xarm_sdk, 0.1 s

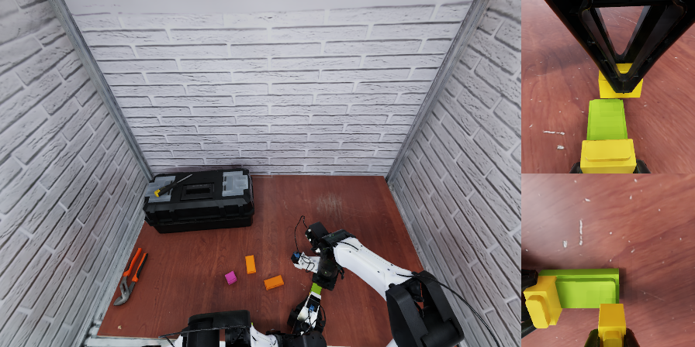R 250 -189 53, -4 -2 -100, 89 -45 -3, 14. L 195 -150 17, 85 -40 -33, -43 -90 -1, 30. Camera -53 -12 891, 69 4 -72, 3 -100 -3
right.set_servo_cartesian([250.5, -189.5, 52.7, -178.5, 1.8, 63.5])
right.set_gripper_position(136)
left.set_servo_cartesian([194.6, -149.9, 17.1, -177.8, -70.4, -27.5])
left.set_gripper_position(288)

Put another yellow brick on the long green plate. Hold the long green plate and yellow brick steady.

right.set_servo_cartesian([253.8, -181.8, 51.3, -179.5, 0.8, 63.9])
right.set_gripper_position(0)
left.set_servo_cartesian([194.4, -150.0, 17.2, -177.7, -70.4, -27.6])
left.set_gripper_position(0)
